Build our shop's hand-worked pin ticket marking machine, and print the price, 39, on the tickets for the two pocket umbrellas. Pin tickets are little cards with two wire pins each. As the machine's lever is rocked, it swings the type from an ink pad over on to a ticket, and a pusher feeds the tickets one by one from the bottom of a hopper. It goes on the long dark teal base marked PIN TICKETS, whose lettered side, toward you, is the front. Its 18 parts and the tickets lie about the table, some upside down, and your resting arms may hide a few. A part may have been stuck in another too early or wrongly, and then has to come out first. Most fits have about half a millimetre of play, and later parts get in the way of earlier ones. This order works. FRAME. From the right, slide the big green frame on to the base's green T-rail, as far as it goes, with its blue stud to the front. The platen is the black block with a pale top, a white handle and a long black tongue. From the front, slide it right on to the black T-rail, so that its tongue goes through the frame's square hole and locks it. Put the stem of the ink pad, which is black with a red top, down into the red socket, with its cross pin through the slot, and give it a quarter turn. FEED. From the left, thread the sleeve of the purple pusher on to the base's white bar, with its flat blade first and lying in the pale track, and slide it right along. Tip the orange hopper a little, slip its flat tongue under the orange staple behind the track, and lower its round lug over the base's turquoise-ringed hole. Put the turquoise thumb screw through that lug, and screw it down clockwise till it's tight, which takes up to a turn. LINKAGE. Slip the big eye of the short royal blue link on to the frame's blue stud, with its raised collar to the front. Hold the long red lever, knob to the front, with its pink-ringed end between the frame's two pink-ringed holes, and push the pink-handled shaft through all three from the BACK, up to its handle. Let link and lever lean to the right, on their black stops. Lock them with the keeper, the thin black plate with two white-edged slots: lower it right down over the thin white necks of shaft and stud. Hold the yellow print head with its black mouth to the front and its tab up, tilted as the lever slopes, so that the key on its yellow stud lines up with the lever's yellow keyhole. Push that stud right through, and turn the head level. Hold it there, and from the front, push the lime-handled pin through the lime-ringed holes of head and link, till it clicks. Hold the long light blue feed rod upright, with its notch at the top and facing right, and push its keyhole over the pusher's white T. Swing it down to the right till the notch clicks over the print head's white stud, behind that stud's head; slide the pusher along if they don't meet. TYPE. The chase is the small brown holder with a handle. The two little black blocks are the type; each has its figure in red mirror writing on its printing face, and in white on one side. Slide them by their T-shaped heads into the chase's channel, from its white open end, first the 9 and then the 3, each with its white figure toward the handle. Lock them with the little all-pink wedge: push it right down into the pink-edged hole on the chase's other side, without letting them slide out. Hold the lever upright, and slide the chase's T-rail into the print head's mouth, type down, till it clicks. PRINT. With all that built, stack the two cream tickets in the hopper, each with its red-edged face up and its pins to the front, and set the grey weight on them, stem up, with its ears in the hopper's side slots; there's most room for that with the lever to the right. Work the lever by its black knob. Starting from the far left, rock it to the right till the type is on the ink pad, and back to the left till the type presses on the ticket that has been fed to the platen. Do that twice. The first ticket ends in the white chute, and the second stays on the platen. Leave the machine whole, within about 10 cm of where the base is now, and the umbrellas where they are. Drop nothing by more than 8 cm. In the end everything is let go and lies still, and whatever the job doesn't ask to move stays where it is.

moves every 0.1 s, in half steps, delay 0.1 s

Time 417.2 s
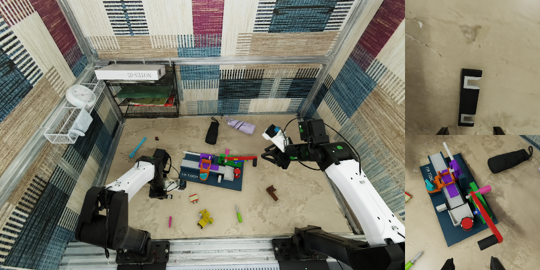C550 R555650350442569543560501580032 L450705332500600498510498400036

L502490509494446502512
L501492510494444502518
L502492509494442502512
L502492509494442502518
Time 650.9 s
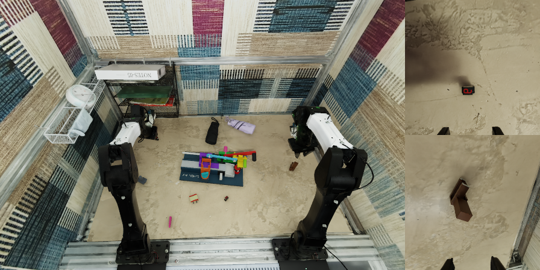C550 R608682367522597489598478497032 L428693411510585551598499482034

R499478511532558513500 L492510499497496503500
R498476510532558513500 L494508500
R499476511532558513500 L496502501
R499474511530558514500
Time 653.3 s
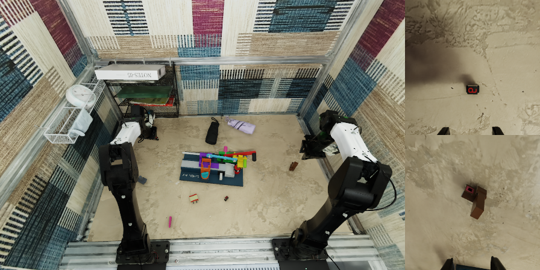C550 R611680367486598515487513402032 L427694411508586550599500484034

R503474513515552518500
R503482513512550521500
R503500510506544519500
R505514509501536517500
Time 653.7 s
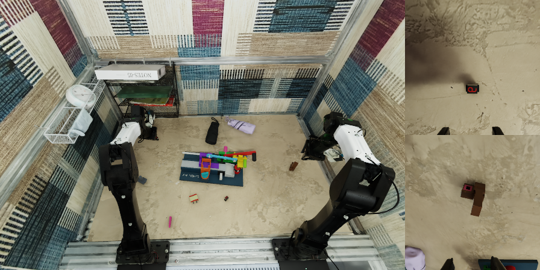C550 R611681367482597519463511408032 L427694411508586550599500484034

R505512509502524512500
R503518510499514508500
R503524510498508507500
R502526509495504507500
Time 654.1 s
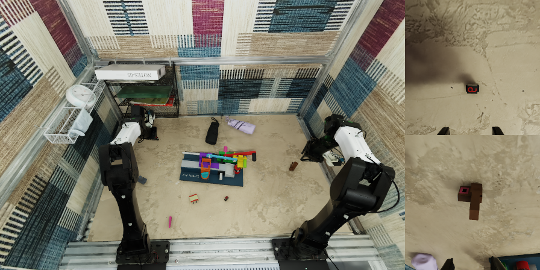C550 R611684366480596518454506412032 L427694411508586550599500484034

R502524506497504505500
R502518506498502504500
R502512506
R502512506501502504500
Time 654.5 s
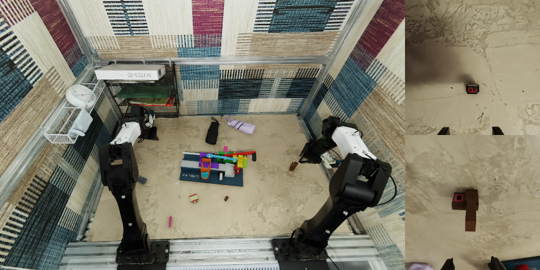C550 R611688366478597514453502412032 L427694411508586550599500484034

R502516506501502504500
R502516506498502504500
R502512506
R504504507
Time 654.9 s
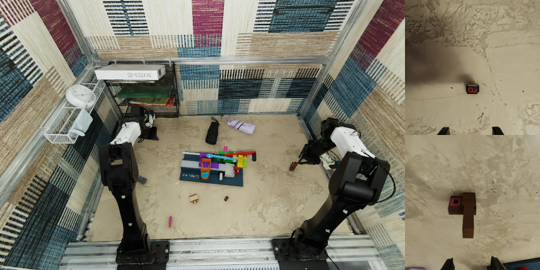C550 R611690366477597511453499412032 L427694411508586550599500484034

R504498507
R504496507
R504496507
R504496507
R504496507
R504496507
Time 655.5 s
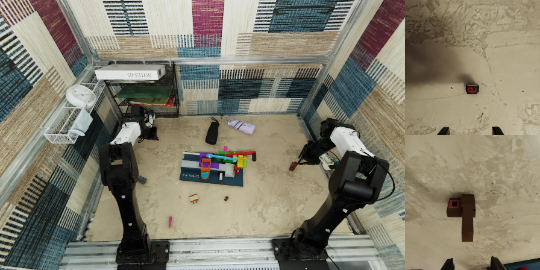C550 R611691366476596511453499412032 L427694411508586550599500484034

R502496506
R501496504
R500496503
hold
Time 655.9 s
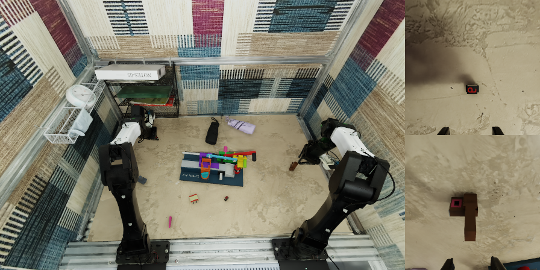C550 R611691367476596512452499412032 L427694411508586550599500484034

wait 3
R500510506503500500500
R499524511506500500500
R495536510
R493544504
R493536501
